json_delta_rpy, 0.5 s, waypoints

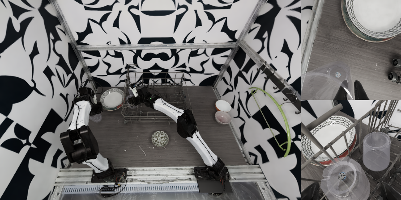R 497 184 138, 57 60 -57, 67 -73 -10, 85. L 362 411 164, 38 6 -92, 27 -96 4, 8. Camera -129 63 888, 63 -1 -78, -2 -100 0

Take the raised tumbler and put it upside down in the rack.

{"right": {"position": {"x": -3.6, "y": -4.6, "z": 2.2}, "rotation": {"roll": -0.4, "pitch": 0.4, "yaw": -0.6}, "grip": 1.00}, "left": {"position": {"x": -40.7, "y": -73.3, "z": 49.3}, "rotation": {"roll": -19.0, "pitch": -6.6, "yaw": 2.5}, "grip": 0.00}}
